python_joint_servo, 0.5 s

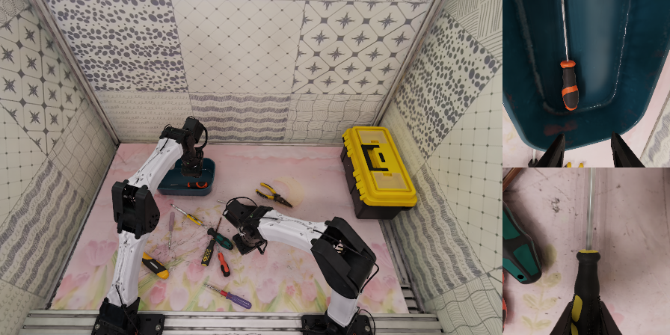R joints 50 102 67 -43 5 16, 241 -43 39, 18 8 -98, 53 -85 3, 24. L joints -17 137 136 -73 -3 -106, 505 157 108, 26 -4 -96, 97 -1 26, 46. Camera -119 -42 902, 63 -1 -78, 0 -100 1
right.servo_j([0.869, 1.781, 1.165, -0.758, 0.090, 0.284])
right.gripper.move(0.024)
left.servo_j([-0.299, 2.397, 2.366, -1.266, -0.053, -1.843])
left.gripper.move(0.046)

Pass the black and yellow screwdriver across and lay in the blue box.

right.servo_j([0.841, 1.723, 1.196, -0.809, 0.067, 0.233])
right.gripper.move(0.011)
left.servo_j([-0.298, 2.399, 2.356, -1.254, -0.050, -1.841])
left.gripper.move(0.045)
